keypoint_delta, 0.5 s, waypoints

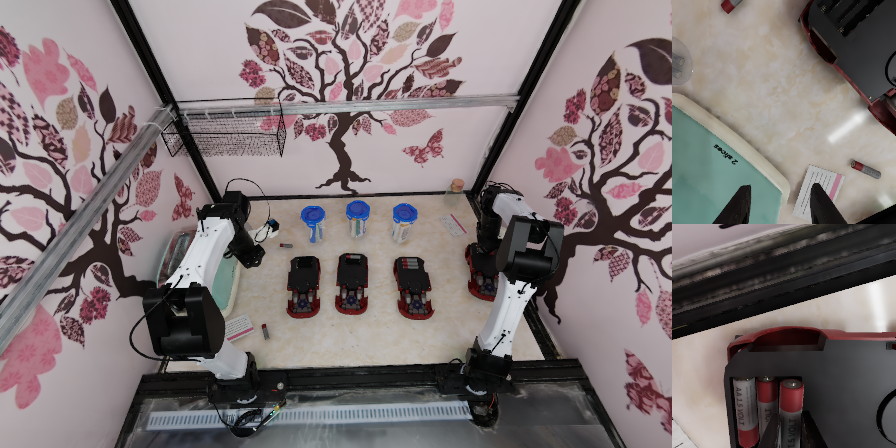R 503 785 546, 26 96 -7, -25 0 -97, 13. L -268 679 452, 0 98 18, 72 13 -68, 39. Camera 860, -2 76 65, 100 3 0

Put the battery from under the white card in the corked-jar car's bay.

R498494499496501490503501515 L500500500497499503503501497
